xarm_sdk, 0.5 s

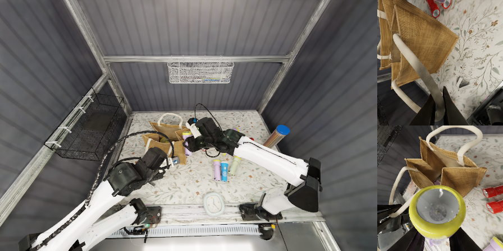R 278 62 247, 35 63 -69, 53 -74 -41, 35. L 189 201 216, 57 -8 -82, -80 -28 -53, 10. Camera -51 61 796, 63 -1 -78, -2 -100 0
right.set_servo_cartesian([278.2, 62.1, 246.9, -149.1, -36.7, 15.9])
right.set_gripper_position(325)
left.set_servo_cartesian([188.5, 201.4, 216.1, -146.9, -12.9, -78.9])
left.set_gripper_position(94)

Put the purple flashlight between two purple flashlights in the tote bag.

right.set_servo_cartesian([321.4, 118.3, 324.2, -147.2, -57.3, 18.8])
right.set_gripper_position(0)
left.set_servo_cartesian([188.7, 201.6, 216.2, -146.9, -12.9, -78.7])
left.set_gripper_position(0)
